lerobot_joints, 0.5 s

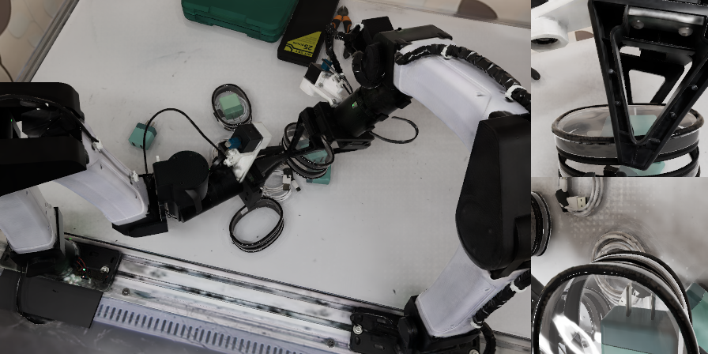R joints 23 104 75 -62 -35 -10, 255 -82 103, -23 53 -82, 48 -67 -57, 76. L joints -62 105 21 74 -18 -3, 232 -30 104, 71 -69 -16, -70 -71 0, 9. Camera -85 -81 698, 42 10 -90, 22 -98 0
{"right_j1.pos": 23.2, "right_j2.pos": 103.8, "right_j3.pos": 75.3, "right_j4.pos": -62.1, "right_j5.pos": -35.0, "right_j6.pos": -9.8, "right_grip.pos": 82, "left_j1.pos": -62.3, "left_j2.pos": 104.7, "left_j3.pos": 20.8, "left_j4.pos": 73.5, "left_j5.pos": -17.8, "left_j6.pos": -2.7, "left_grip.pos": 10}

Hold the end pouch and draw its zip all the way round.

{"right_j1.pos": 26.5, "right_j2.pos": 100.3, "right_j3.pos": 73.3, "right_j4.pos": -50.9, "right_j5.pos": -27.4, "right_j6.pos": 21.6, "right_grip.pos": 71, "left_j1.pos": -69.1, "left_j2.pos": 105.8, "left_j3.pos": 24.6, "left_j4.pos": 70.7, "left_j5.pos": -32.4, "left_j6.pos": -4.6, "left_grip.pos": 5}
